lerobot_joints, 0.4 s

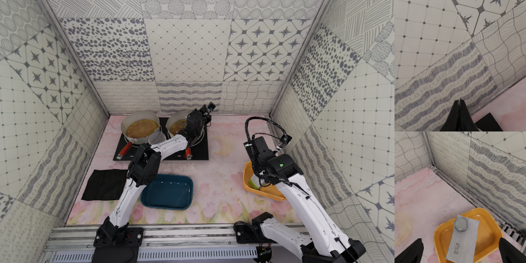R joints 24 57 68 -74 51 55, 226 -348 289, 57 -59 -57, -71 -70 1, 93. L joints -39 139 112 27 -23 33, 576 -82 239, 96 -28 0, -24 -81 -53, 4. Camera -127 -21 890, 63 -2 -78, -2 -100 1
{"right_j1.pos": 24.2, "right_j2.pos": 56.7, "right_j3.pos": 68.2, "right_j4.pos": -73.7, "right_j5.pos": 51.1, "right_j6.pos": 55.5, "right_grip.pos": 100, "left_j1.pos": -39.5, "left_j2.pos": 138.7, "left_j3.pos": 111.9, "left_j4.pos": 27.0, "left_j5.pos": -23.4, "left_j6.pos": 32.7, "left_grip.pos": 4}

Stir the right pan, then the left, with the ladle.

{"right_j1.pos": 24.2, "right_j2.pos": 56.7, "right_j3.pos": 68.2, "right_j4.pos": -73.7, "right_j5.pos": 51.1, "right_j6.pos": 55.5, "right_grip.pos": 100, "left_j1.pos": -39.6, "left_j2.pos": 138.3, "left_j3.pos": 111.9, "left_j4.pos": 27.3, "left_j5.pos": -23.6, "left_j6.pos": 33.2, "left_grip.pos": 0}
